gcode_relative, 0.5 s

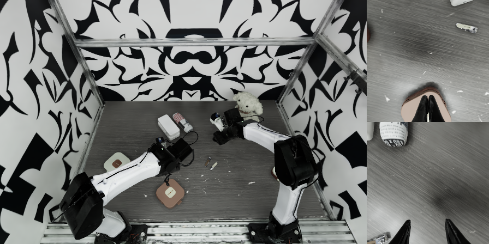R 433 -126 67, 39 31 -87, 59 -81 -3, 44. L 243 135 123, 40 11 -91, 28 -96 0, 0. Camera -122 67 885, 63 -1 -78, -1 -100 1

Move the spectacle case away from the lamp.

T1 G91 G1 X36.0 Y48.9 Z0.3 A1.9 B-2.8 C0.4 S53.8
T2 G91 G1 X-0.6 Y0.1 Z-0.5
